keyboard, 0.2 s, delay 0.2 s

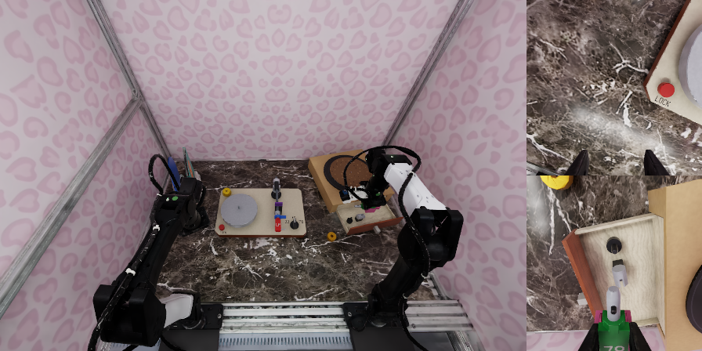R 391 731 466, 5 100 4, -2 -4 100, 22. L -246 713 367, -11 96 25, 90 -1 43, 42. Camera 888, -1 76 65, 100 1 0

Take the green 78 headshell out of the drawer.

R> a25 r8 s10 e3 x3
